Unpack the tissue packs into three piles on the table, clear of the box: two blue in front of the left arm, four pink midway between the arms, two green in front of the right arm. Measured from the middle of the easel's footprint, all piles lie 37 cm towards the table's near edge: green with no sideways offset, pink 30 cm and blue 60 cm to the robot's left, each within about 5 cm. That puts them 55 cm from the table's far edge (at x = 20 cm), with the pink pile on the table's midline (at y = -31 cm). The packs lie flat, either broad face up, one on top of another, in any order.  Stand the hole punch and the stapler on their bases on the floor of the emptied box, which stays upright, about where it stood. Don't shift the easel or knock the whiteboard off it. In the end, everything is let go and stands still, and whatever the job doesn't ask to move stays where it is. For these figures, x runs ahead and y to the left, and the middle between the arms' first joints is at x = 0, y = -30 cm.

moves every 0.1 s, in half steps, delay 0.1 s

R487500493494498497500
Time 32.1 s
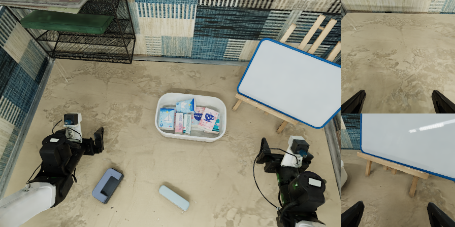C565 R589665303511526596599498489093 L432676319506551586600500492093

R472498487487496493500
R460496480483494490494
R453494477478494486494
R451504471470494483491
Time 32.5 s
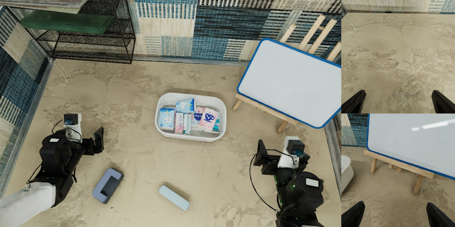C565 R583663301508530595600495494088 L432676319506551586600500492093

R448510469466494479494
R442506466461492478491
R438508460457492474494
R437510454455490475491
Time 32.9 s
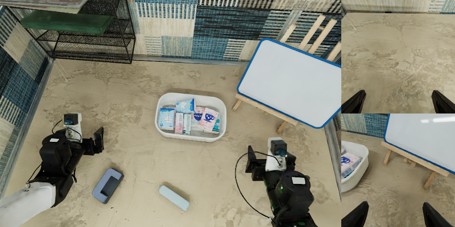C565 R571663296503544590599486503078 L432676319506551586600500492093

R439512452455490473494
R442516448453490473491
R442514448455488475494
R444510448455488477491
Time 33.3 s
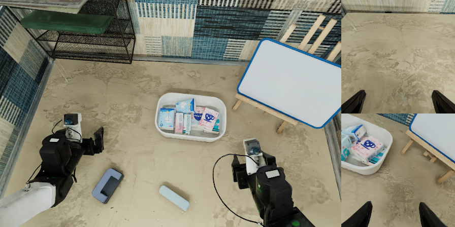C565 R557662290500560580595477518067 L432676319506551586600500492093

R444512448455488477493
R442514446456486479490
R442512444458484480494
R442510446460482482492
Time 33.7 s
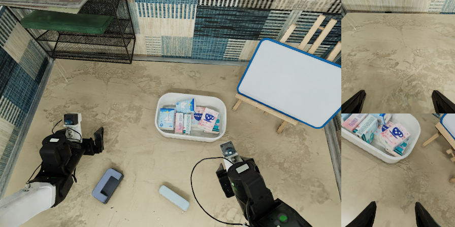C565 R547663285497573568591473532057 L432676319506551586600500492093

R440508446460482482495
R436508446460480484500
R432510445460476486500
R432512443461474490500
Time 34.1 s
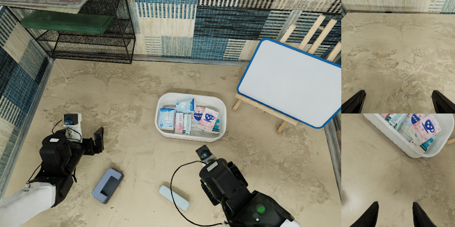C565 R533664278496586551582474550051 L432676319506551586600500492093

R431512441461474490500
R429512441461472492500
R428514443461472494500
R455510456469480495500
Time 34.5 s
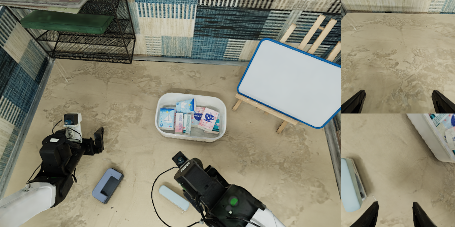C565 R522666272493593537574480564051 L432676319506551586600500492093

R461514458471480495500
R464514460474478497500
R456516460476476497500
R469512469482482498500
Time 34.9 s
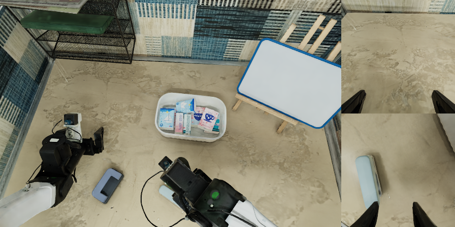C565 R515668268491597524568488572051 L432676319506551586600500492093

R475510472484484498500
R479508476486486499500
R476508478486484499500
R478510478486484499500
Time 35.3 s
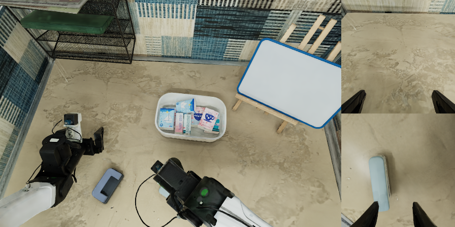C565 R511671265489598517563494577051 L432676319506551586600500492093

R480508480488486497500
R480506480490488497500
R480506480490488499500
R482506482490488499500
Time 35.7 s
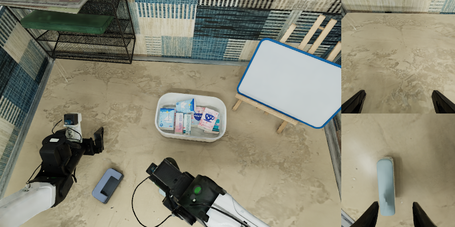C565 R508673263488599512560497580051 L432676319506551586600500492093

R488504485490490499500
R491500489494492499500
R495498488494494499500
R497496490496494496500
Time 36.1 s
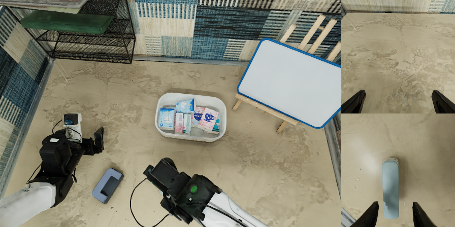C565 R507674263488599510558499582051 L432676319506551586600500492093

R497496490496494496500
R497496490496494496500
R499500490496496498500
R501502490
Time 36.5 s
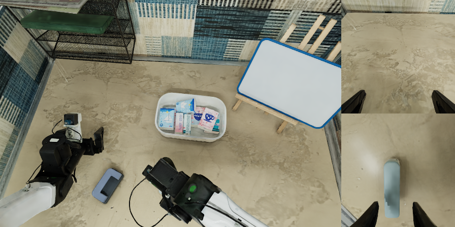C565 R507673262488599509557499582051 L432676319506551586600500492093

R501502494
hold
hold
hold
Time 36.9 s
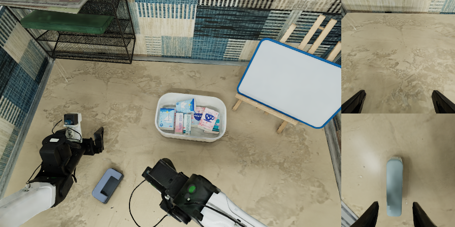C565 R507673261488599508556500583051 L432676319506551586600500492093

hold
R496522498
R494540497
R494542497
R496546498
R494540505
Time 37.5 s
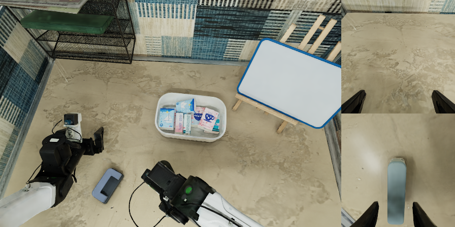C565 R506678261489599507555500584051 L432676319506551586600500492093

R494538505
R498536504
R498532502
R500522502
